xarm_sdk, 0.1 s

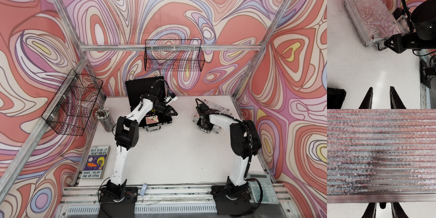R 406 -239 39, 30 -22 -93, -55 -83 2, 23. L 443 -20 154, -4 -83 -56, -76 -34 56, 25. Camera -125 62 892, 64 -1 -77, -2 -100 0
right.set_servo_cartesian([406.4, -239.2, 39.2, 178.7, -21.8, -32.9])
right.set_gripper_position(205)
left.set_servo_cartesian([442.6, -20.0, 153.7, 135.2, -37.9, -34.4])
left.set_gripper_position(227)

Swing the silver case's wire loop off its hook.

right.set_servo_cartesian([419.4, -240.2, 59.4, 180.9, -35.6, -35.0])
right.set_gripper_position(163)
left.set_gripper_position(236)
